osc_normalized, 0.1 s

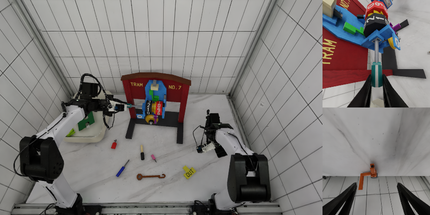R 292 -381 78, 17 -45 -88, 97 21 8, 86. L 447 124 226, 41 -76 -50, -71 8 -70, 22. Camera -120 -62 880, 64 0 -76, 0 -100 0

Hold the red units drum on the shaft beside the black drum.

[-0.002, -0.001, -0.005, 0.000, 0.000, 0.000, -0.87, 0.000, 0.000, 0.000, 0.000, 0.000, 0.000, 1.00]
